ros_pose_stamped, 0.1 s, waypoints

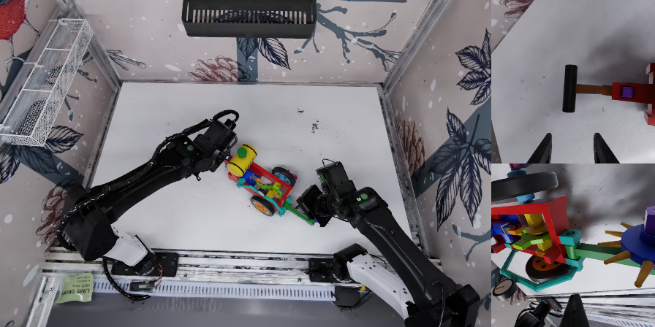R 158 -162 120, 19 47 -86, -63 -62 -47, 0. L 324 116 167, 62 10 -78, -45 -77 -45, 36. Camera -100 -22 908, 45 3 -89, 4 -100 -1
right_pose: {position: {x: 0.1581, y: -0.1622, z: 0.1199}, orientation: {x: -0.899, y: 0.349, z: -0.001, w: 0.264}}
right_gripper: {position: 0.0000}
left_pose: {position: {x: 0.3238, y: 0.1164, z: 0.1674}, orientation: {x: -0.894, y: 0.302, z: -0.293, w: 0.152}}
left_gripper: {position: 0.0365}

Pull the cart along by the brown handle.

right_pose: {position: {x: 0.1581, y: -0.1631, z: 0.1203}, orientation: {x: -0.898, y: 0.353, z: -0.002, w: 0.262}}
left_pose: {position: {x: 0.3297, y: 0.1187, z: 0.1574}, orientation: {x: -0.858, y: 0.342, z: -0.323, w: 0.206}}
left_gripper: {position: 0.0349}
